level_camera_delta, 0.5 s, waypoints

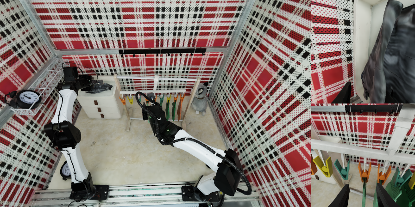R -39 546 489, -27 17 95, 96 0 27, 41. L -427 573 716, 13 51 85, 3 85 -52, 35. Camera 885, 0 75 67, 100 0 0

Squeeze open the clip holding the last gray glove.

R500500500500500500501 L499502500499500501501
